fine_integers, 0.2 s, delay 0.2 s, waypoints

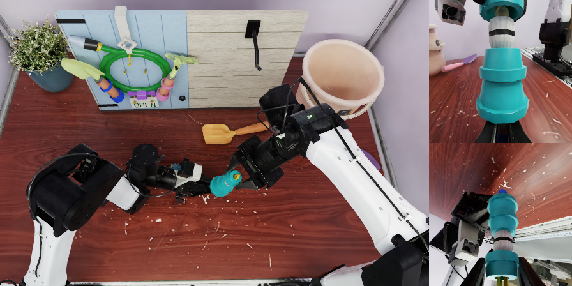R 240 -96 190, -13 55 -83, -77 -58 -26, 35. L 252 -55 81, -18 -98 -6, -98 19 -6, 11. Camera -7 -7 861, 44 -6 -90, -2 -100 5
23984,-9622,19033,-23876,10874,4958,3450,25235,-5486,8099,10779,-13752,10891,1111

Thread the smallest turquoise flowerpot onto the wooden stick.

23985,-9641,18991,-23907,10893,4931,4746,25188,-5532,8184,10870,-13721,10866,0
